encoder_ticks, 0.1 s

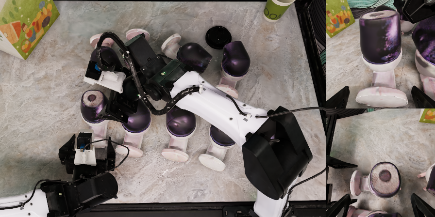R joints 44 112 87 -28 -33 -25, 292 104 146, -1 74 -67, 98 -11 -13, 93. L joints -71 71 12 8 -61 -41, 206 151 66, 93 -1 -38, -5 -99 -11, 93. Camera -1 -21 828, 37 -3 -93, -1 -100 2
2544,3320,3036,1727,1672,1769,93,1245,2857,2181,2142,1357,1583,93

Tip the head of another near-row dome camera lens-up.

2520,3327,3107,1668,1616,1847,94,1229,2815,2206,2010,1368,1555,94
